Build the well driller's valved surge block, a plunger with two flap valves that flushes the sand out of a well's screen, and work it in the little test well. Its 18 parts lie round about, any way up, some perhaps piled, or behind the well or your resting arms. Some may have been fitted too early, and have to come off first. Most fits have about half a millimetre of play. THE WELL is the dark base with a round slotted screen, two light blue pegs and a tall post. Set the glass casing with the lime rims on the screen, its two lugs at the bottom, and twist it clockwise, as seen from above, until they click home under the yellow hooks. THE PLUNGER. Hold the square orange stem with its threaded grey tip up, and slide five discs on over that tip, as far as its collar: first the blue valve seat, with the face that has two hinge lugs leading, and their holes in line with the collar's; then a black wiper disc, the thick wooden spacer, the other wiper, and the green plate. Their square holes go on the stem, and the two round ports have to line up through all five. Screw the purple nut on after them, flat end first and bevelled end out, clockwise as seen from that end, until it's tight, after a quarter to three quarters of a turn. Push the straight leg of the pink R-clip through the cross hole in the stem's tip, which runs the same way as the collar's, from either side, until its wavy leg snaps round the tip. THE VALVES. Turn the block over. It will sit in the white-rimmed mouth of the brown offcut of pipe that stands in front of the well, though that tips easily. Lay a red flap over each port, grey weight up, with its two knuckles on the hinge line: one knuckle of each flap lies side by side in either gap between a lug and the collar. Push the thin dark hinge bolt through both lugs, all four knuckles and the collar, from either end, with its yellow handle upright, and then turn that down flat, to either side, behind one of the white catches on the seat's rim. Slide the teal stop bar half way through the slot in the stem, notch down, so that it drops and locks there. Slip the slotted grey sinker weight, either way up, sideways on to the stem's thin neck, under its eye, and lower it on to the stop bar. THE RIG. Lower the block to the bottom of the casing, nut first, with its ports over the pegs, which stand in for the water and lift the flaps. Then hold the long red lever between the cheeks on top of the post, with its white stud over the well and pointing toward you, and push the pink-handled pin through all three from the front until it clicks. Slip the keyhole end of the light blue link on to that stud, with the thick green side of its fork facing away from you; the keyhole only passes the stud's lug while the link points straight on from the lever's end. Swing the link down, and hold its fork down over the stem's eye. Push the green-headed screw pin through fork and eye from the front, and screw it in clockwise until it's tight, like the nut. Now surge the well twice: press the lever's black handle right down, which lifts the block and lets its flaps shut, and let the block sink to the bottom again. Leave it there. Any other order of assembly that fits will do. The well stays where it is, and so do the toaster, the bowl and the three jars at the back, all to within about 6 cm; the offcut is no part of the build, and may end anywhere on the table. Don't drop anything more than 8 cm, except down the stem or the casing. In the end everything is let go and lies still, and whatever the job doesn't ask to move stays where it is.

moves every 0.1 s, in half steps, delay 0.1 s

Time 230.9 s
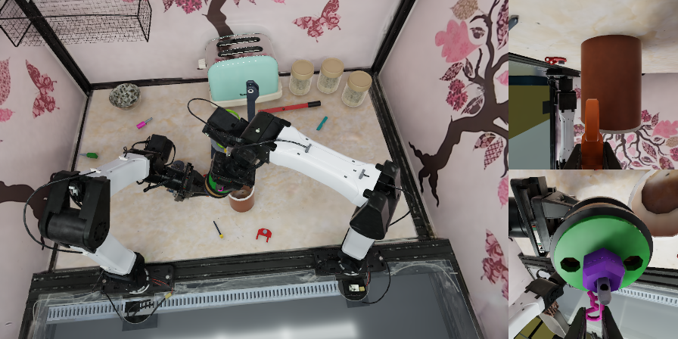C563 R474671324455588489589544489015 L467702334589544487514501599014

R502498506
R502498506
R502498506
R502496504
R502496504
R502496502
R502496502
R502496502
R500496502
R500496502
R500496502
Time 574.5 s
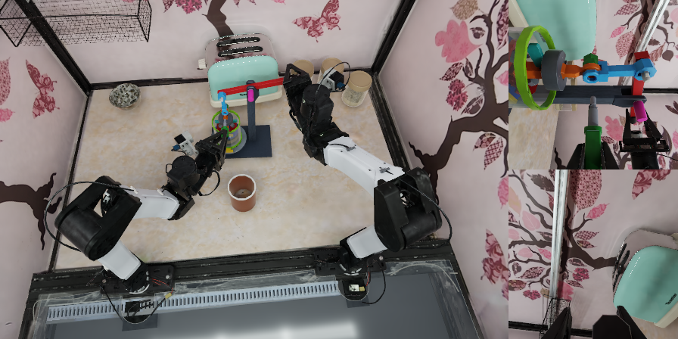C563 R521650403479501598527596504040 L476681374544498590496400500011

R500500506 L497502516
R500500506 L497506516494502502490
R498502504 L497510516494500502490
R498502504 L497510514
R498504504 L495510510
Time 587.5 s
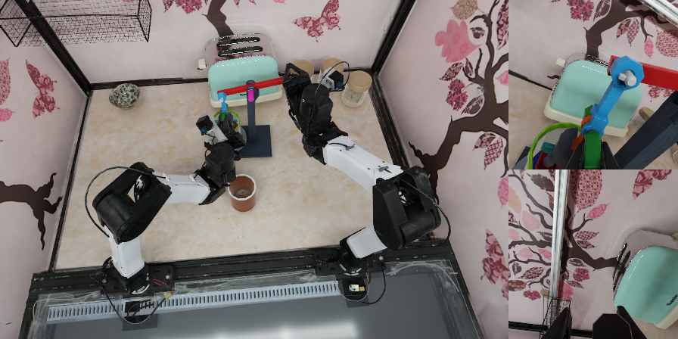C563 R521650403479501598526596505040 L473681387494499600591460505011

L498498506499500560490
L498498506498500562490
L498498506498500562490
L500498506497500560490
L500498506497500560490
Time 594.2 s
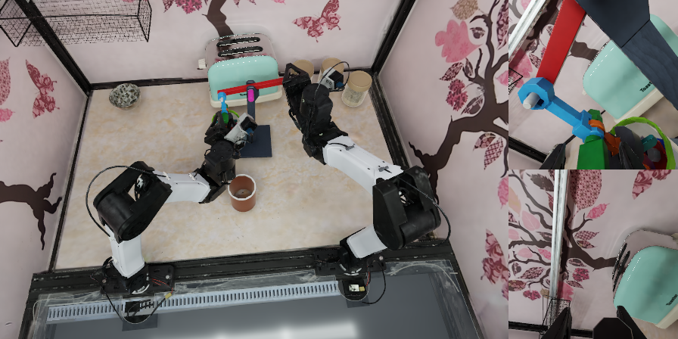C563 R521650403479501598526596505040 L474679388498499600574567502043

L500502500505502378500
L500502498505502378500
L498502500505502378500
L498502498505502378500
L498502498505502378500
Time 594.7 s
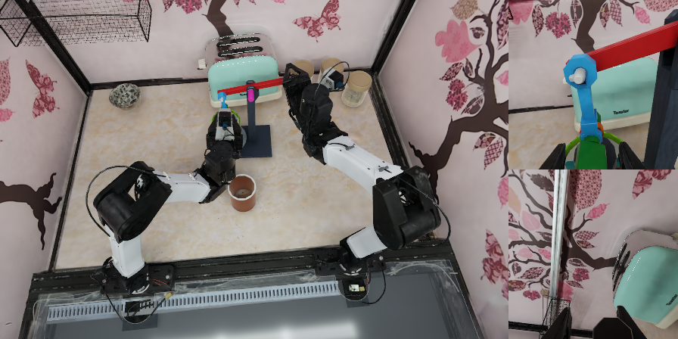C563 R521650403479501598526596505040 L473680388496498600600501504043

L498502500505502378500
L498504498505502380500
L498504498505502380500
L498504498503502382500
L498506500503502382500
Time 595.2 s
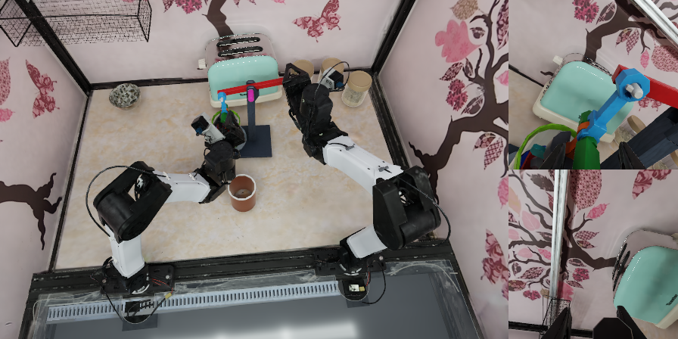C563 R521650403479501598526596505040 L474680388494497600575434503043

L498508500501500414500
L498508498499500448500
L498508500497500474460
L498508500497500490460
L498508500496500496478
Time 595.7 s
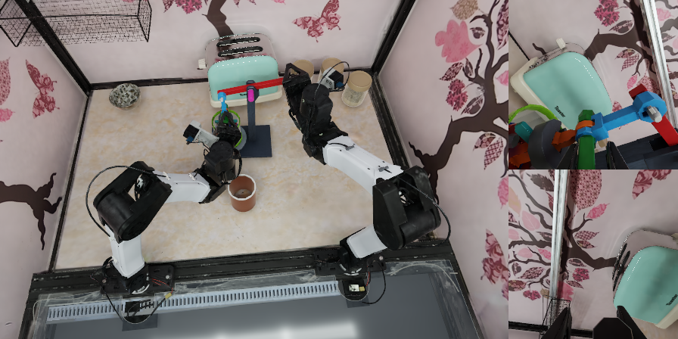C563 R521650403479501598526596505040 L474681388492498600541409501017

L500500498500502496489
L500500498500502500489
L500500498500502500489
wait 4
L500500498499500516490
L500500500498500532490
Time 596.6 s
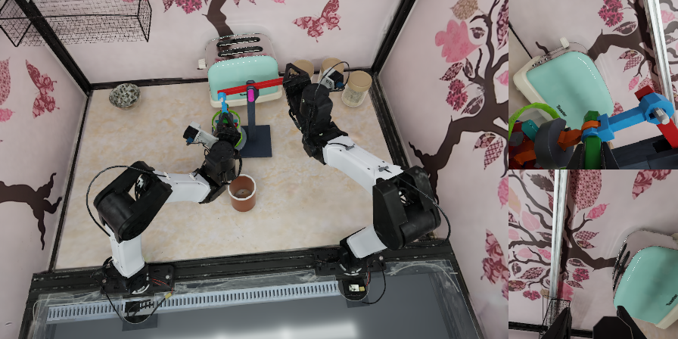C563 R521650403479501598526596505040 L474681388492499600540408502011

L500500500497500546490
L500500500497500552490
L500500500497500556490
L500502500497500558490
L500502500497500558490
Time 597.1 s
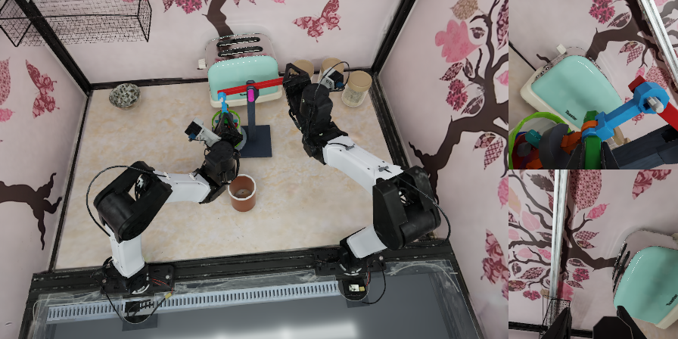C563 R521650403479501598526596505040 L473681388493498600563422503012

L500502500497500558490
L500502500495500558490
L500502500495500560490
L500502500495500560490
L500502500495500560490
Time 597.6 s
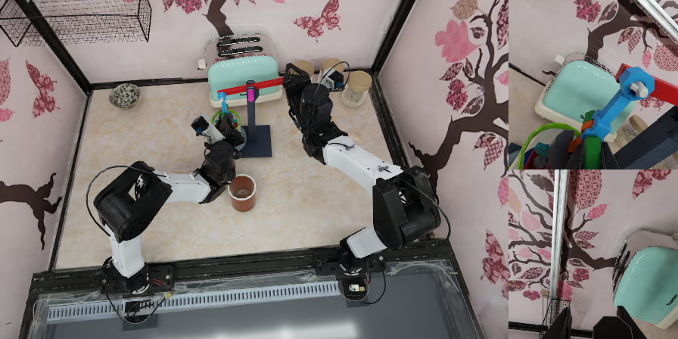C563 R521650403479501598526596505040 L473680388494497600584446504012

L500502500495500546490
L500502500496500532490
L500502500497500518490
L500502500497500512490
L500504500498500508490
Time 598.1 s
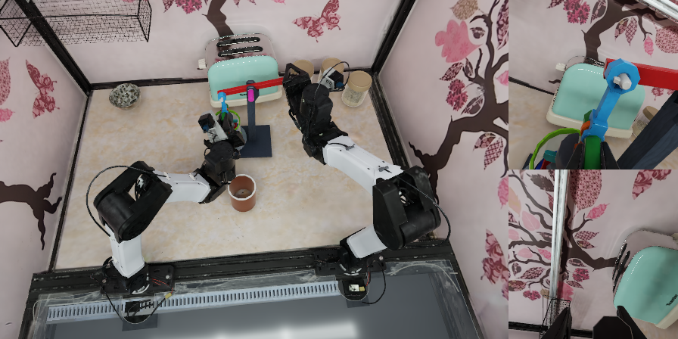C563 R521650403479501598526596505040 L473680388494497600592460504011

L500502500498500508490
L500502500498500506490
hold
hold
hold
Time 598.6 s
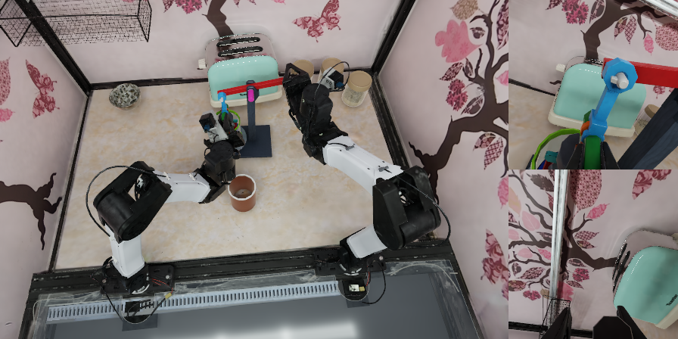C563 R521650403479501598526596505040 L473680388494498600593463504011

hold
hold
L500502500499500512490
L500502500499500524490
L500502500498500534490
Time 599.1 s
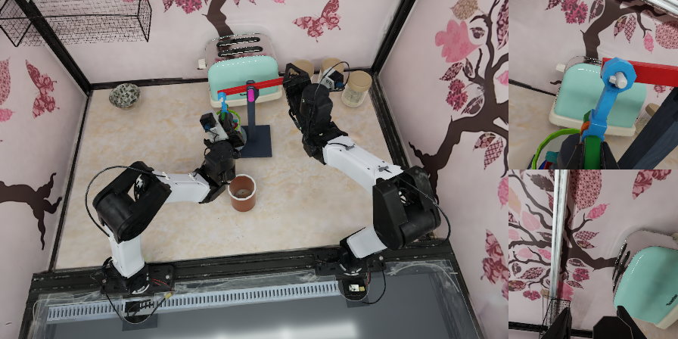C563 R521650403479501598526596505040 L473680388495498600594465504011

L500502500498500540490
L500502500498500542490
L500502500498500542490
L500502500498500532490
L498504500499500520490
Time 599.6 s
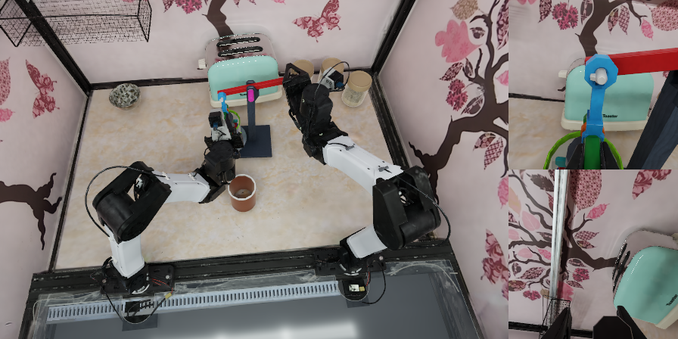C563 R521650403479501598526596505040 L473680388496498600599489504011

L498502500499498510490
hold
hold
hold
hold
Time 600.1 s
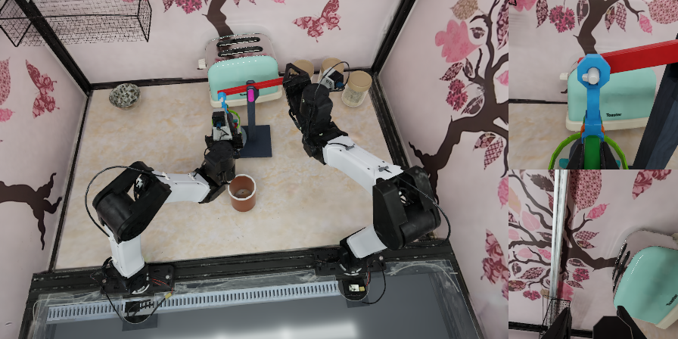C563 R521650403479501598526596505040 L473680388496498600600494504011

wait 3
L500502500499500512490
L500504500499500524490
L500502500498500534490
L500502500498500540490
L500502500498500542490
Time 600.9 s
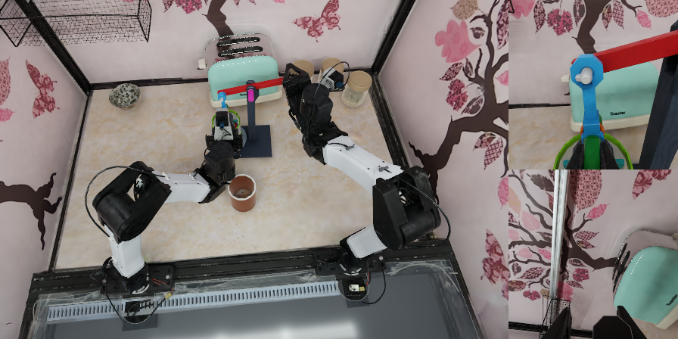C563 R521650403479501598526596505040 L473680388496498600600504504011

L500502500497500544490
L502504500498500534490
L504504500497502524490
L506504500497504516490
L506504500497504512490
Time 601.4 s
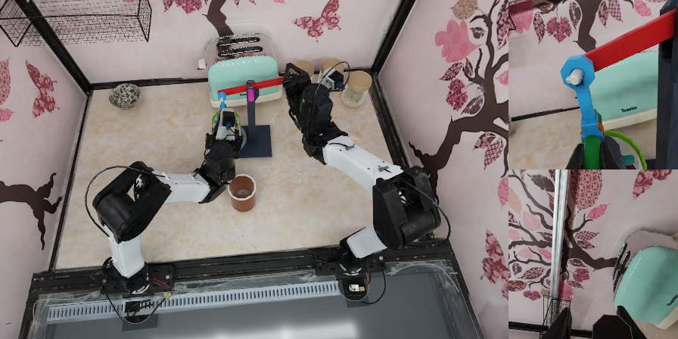C563 R521650403479501598526596505040 L473679388495498600598521506011

L506504500497504510490
L506504500497504510490
L506504500498504508490
L506504500498504506490
L506504500
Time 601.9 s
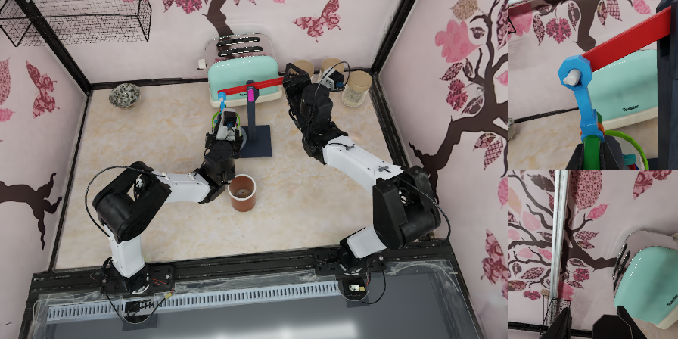C563 R521650403479501598526596505040 L473679388495498600597524506011

L506504500
L506504500
L506504500
L506504500
L506504500500502508490
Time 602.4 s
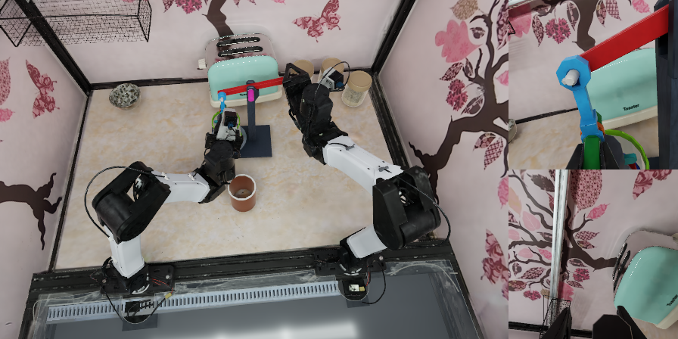C563 R521650403479501598526596505040 L473679388495498600597525505011

L506504500499502516490
L504504502499502522490
L504504502499502526490
L504504502499502522490
L506504500499502516490
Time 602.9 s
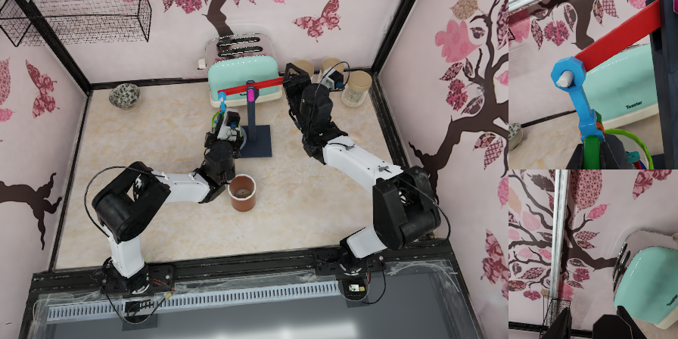C563 R521650403479501598526596505040 L473679388495499600594534505011

L506504500499502510490
L506504500500502508490
L504504502500502506490
L504504502
L504504500
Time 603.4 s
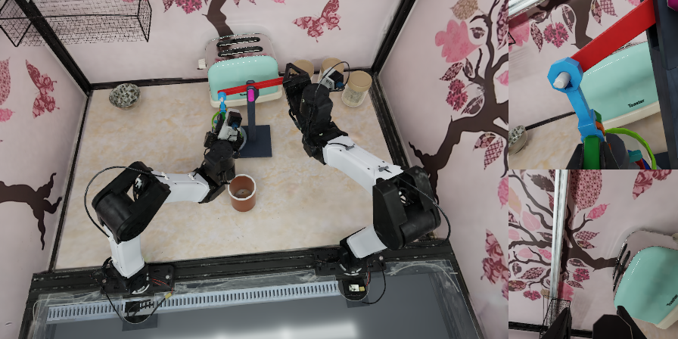C563 R521650403479501598526596505040 L473679388495499600593536505011

L506504500
L506504500
L506504500
L504504500
L504504502
L504504502
L506504500499502510490
L506504500499502518490
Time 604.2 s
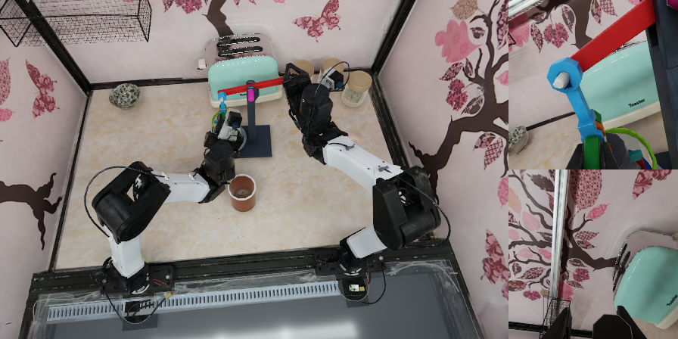C563 R521650403479501598526596505040 L472679388495499600593537505011

L506502500499502526490
L504502502498502530490
L504504502498502532490
L506504500498502534490
L508504500499502526490
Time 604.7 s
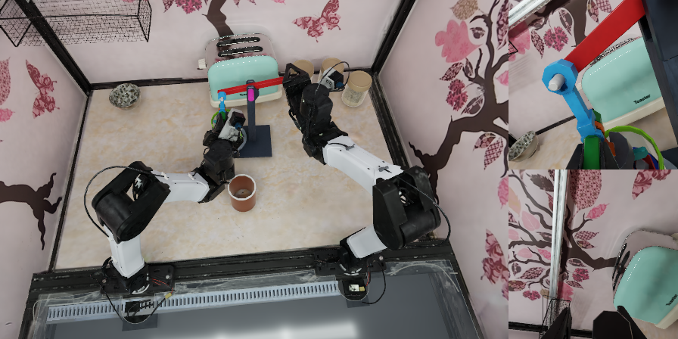C563 R521650403479501598526596505040 L472679388495499600587549505011

L508504500499502520490
L508504500499502516490
L508504500499502512490
L508504500499502512490
L508504500499502510490
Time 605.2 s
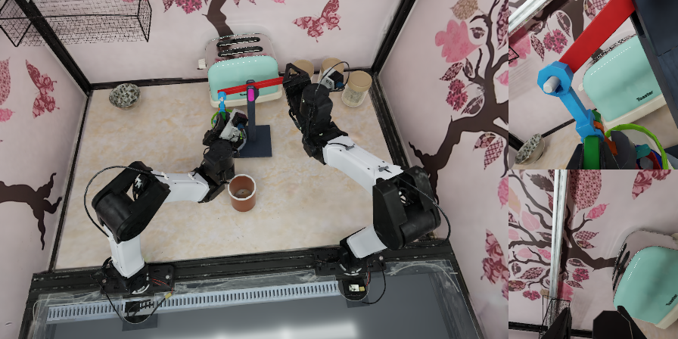C563 R521650403479501598526596505040 L472679388495499600585552505011

L506504500499502510490
L506504500499502510490
L508504500499502510490
L508504500499502510490
L506504500499502510490
L508504500499502510490
L508504500500502508490
L508504500499502516490
L508502500499502524490
L510502501498502532490
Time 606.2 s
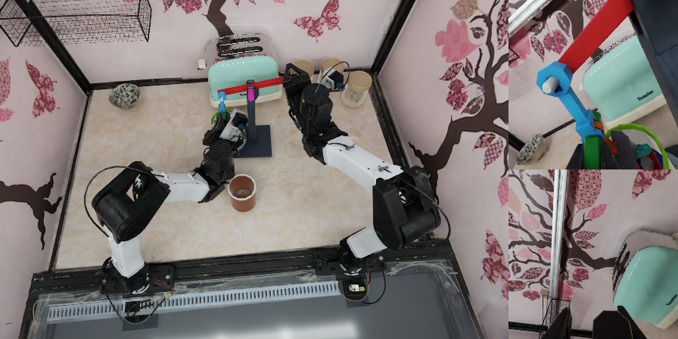C563 R521650403479501598526596505040 L472679388495499600584554505011

L510502501498502536490
L510502501498502532490
L510502501499502526490
L510502501499502520490
L510502501499502518490
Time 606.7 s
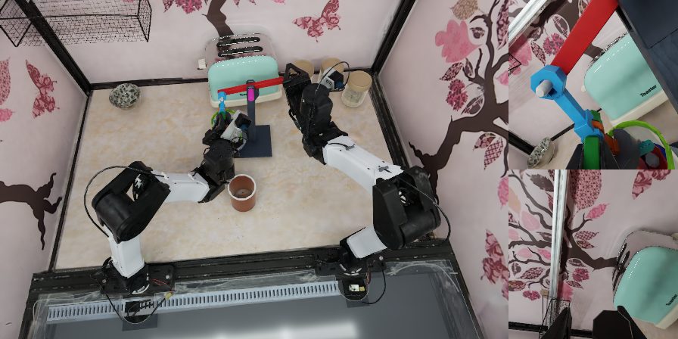C563 R521650403479501598526596505040 L472679388495499600579561504011

L510502501499502516490
L510502501499502516490
L510502501499502516490
L510502501499502516490
L510502501499502516490
L510502501499502516490
L510502501499502514490
L510502501499502514490
L510502501499502514490
L510502501500504504490
L508500500500504494490
L508500500501504484490
L508500500501504474490
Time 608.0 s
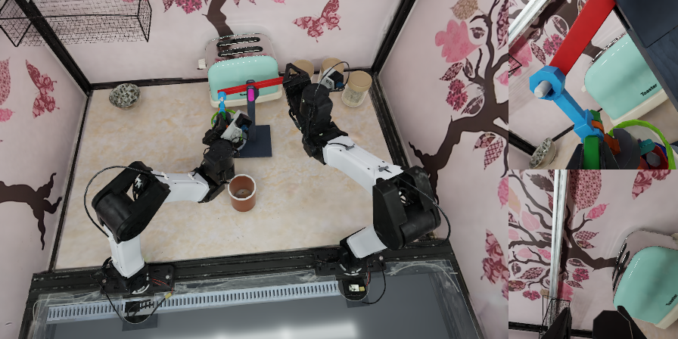C563 R521650403479501598526596505040 L472679388495499600578562504011

L506500500501502476525
L504500500501502482525
L502496500503500486520
L492486500507494482500
L486482499507490480500
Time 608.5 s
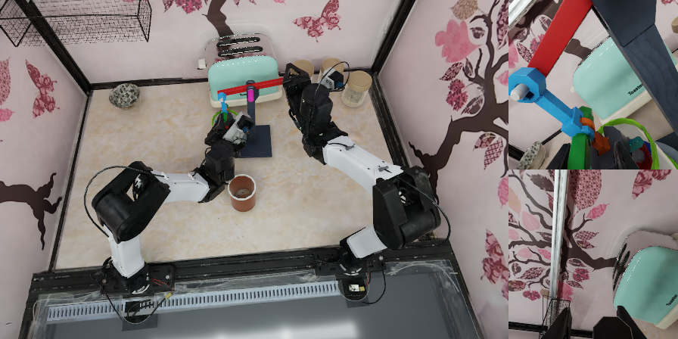C563 R521650403479501598526596505040 L475681388502503600579561497035

L484480499509488478500
L483480477509488480500
L484480457509488484500
L486484459507490488500
L486480457507490490500
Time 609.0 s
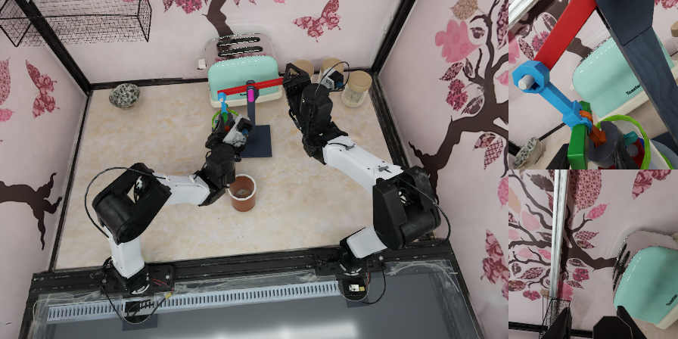C563 R521650403479501598526596505040 L475682385500502600582557498035

L484472461507490490500
L484478457506492492500
L484478469506492492500
L486480473504494492500
L485482477504494492500
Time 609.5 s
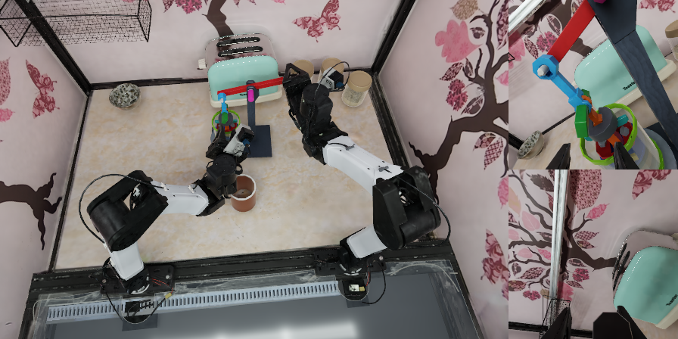C563 R521650403479501598526596505040 L476681378500502600582557499035

L485484477504494492500
L487484477504494494500
L489486477504494494500
L487484477504494494500
L487482479504494494500
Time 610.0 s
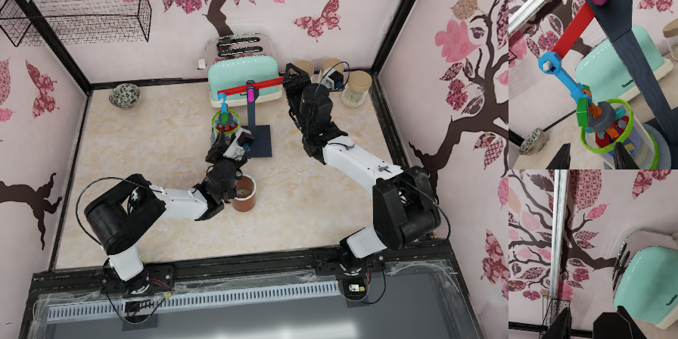C563 R521650403479501598526596505040 L476681374500502600583556499035

L485482485504494494500
L484482491504494494500
L484486495504494494500
L486486495504494494500
L486486495504496494500
L486488495504496494500
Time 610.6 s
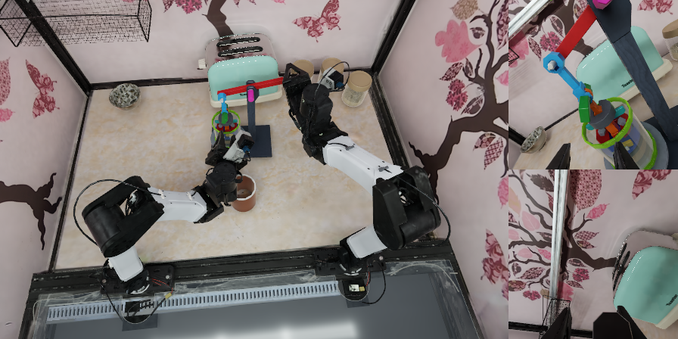C563 R521650403479501598526596505040 L476680373499501600583556500035

L488488495504496494500
L492488498502496496500
L496492500
hold
hold
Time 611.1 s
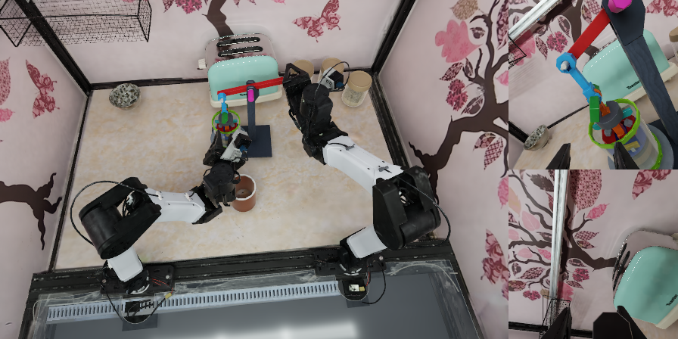C563 R521650403479501598526596505040 L474678372497499600584554503035

L502504502
L502504502
L502504502
L502504500
L504504500
L502504500
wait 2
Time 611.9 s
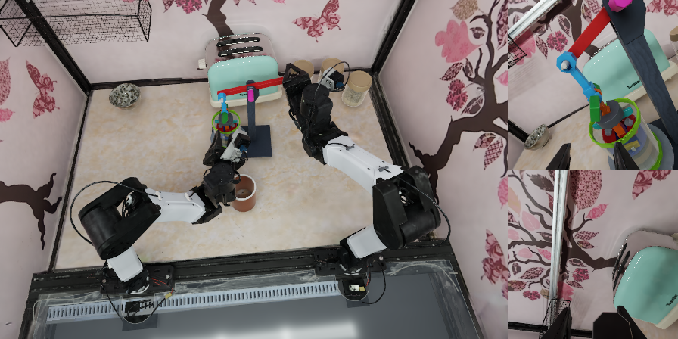C563 R521650403479501598526596505040 L474679372497500600584554503035

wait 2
R504514498502500504500
R508528498502500508500
R508532496503498514500
R506528498503498522500
R504522500505498526500
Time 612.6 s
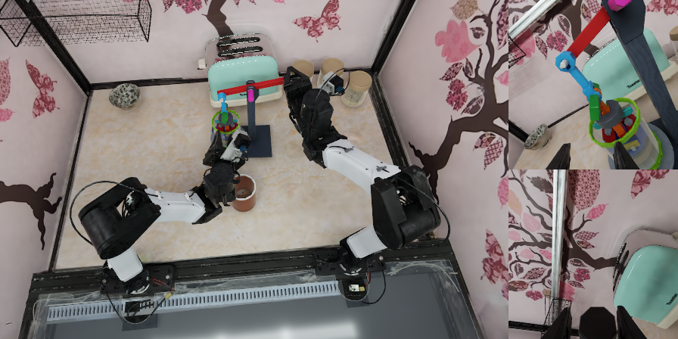C563 R522653402479498598522597507040 L474679372497500600584554503035

R502518500504498530500
R500532498504496538500
R500544498501496548500
R498558498497496552500
R498572498489496547500
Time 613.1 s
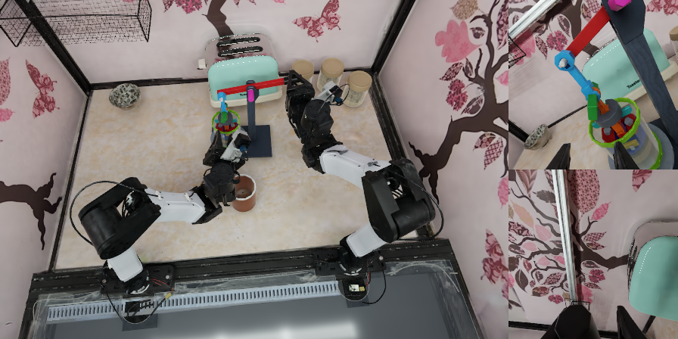C563 R523655402480487597498599512040 L474679372497500600584554503035

R496574498486496539500
R496572500484498531500
R494568500484498527500
R492568500483498521500
R490570499481498515500
